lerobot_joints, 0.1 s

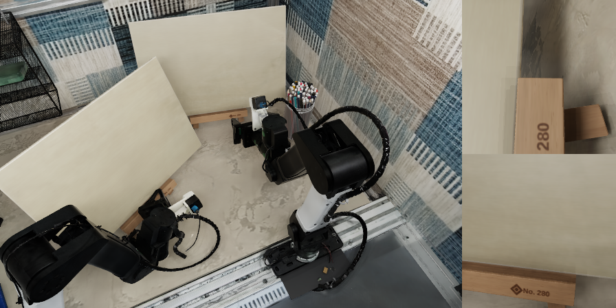R joints -2 85 18 55 0 2, 384 -323 115, 97 -5 -24, -6 -100 -4, 93. L joints -65 112 33 54 -45 55, 276 -6 50, 91 -28 -31, -37 -21 -91, 23. Camera -209 -4 863, 54 -24 -81, -40 -92 0
{"right_j1.pos": -2.3, "right_j2.pos": 85.5, "right_j3.pos": 17.6, "right_j4.pos": 55.4, "right_j5.pos": 0.2, "right_j6.pos": 2.2, "right_grip.pos": 100, "left_j1.pos": -65.0, "left_j2.pos": 111.6, "left_j3.pos": 32.8, "left_j4.pos": 54.2, "left_j5.pos": -45.3, "left_j6.pos": 54.5, "left_grip.pos": 24}

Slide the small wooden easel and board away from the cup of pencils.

{"right_j1.pos": -2.3, "right_j2.pos": 85.5, "right_j3.pos": 17.6, "right_j4.pos": 55.4, "right_j5.pos": 0.2, "right_j6.pos": 2.2, "right_grip.pos": 100, "left_j1.pos": -55.6, "left_j2.pos": 108.7, "left_j3.pos": 24.5, "left_j4.pos": 64.8, "left_j5.pos": -28.1, "left_j6.pos": 64.5, "left_grip.pos": 10}
